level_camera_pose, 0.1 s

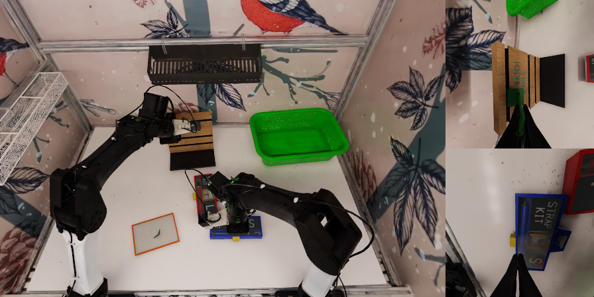R 35 810 323, 0 100 -5, -3 5 100, 0. L -161 665 638, 33 70 63, 7 65 -75, 6. Camera 876, -1 77 63, 100 1 0
R509702331500600495497505600000 L460666409533570563507565425006

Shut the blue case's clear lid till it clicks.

L462664409534563569507572431000
